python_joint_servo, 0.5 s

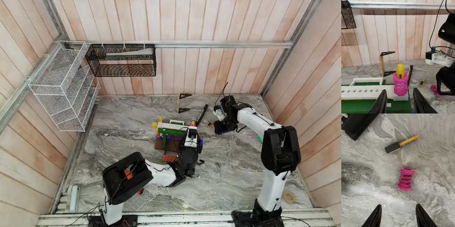R joints 12 113 87 -49 -2 -6, 421 -213 64, 23 10 -97, 30 -95 -2, 48. L joints -61 108 50 58 -51 0, 338 -38 184, 98 -17 0, -17 -98 0, 37. Camera -123 71 887, 63 -2 -78, -2 -100 0
right.servo_j([0.206, 1.973, 1.517, -0.856, -0.034, -0.104])
right.gripper.move(0.048)
left.servo_j([-1.071, 1.893, 0.873, 1.012, -0.895, 0.002])
left.gripper.move(0.037)

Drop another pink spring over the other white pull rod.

right.servo_j([0.204, 1.966, 1.502, -0.831, -0.016, -0.084])
right.gripper.move(0.049)
left.servo_j([-1.071, 1.892, 0.869, 1.010, -0.886, 0.006])
